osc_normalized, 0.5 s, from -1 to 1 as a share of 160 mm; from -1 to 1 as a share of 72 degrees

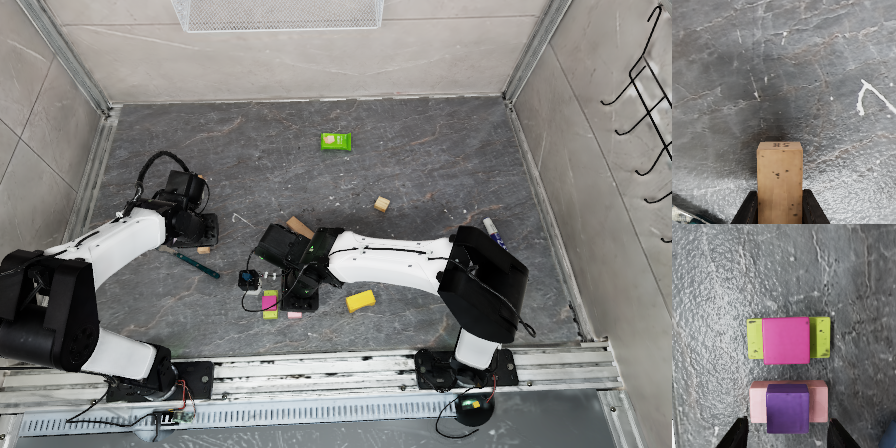R 147 44 59, -1 30 -95, 100 -1 -1, 47. L 307 249 39, 32 2 -95, 5 -100 -1, 24. Camera -108 -29 862, 47 -3 -88, -4 -100 1

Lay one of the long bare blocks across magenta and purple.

[0.240, -0.721, 0.093, 0.000, -0.006, -0.400, -0.03, -0.403, -0.457, 0.174, -0.005, -0.001, -0.534, 0.72]
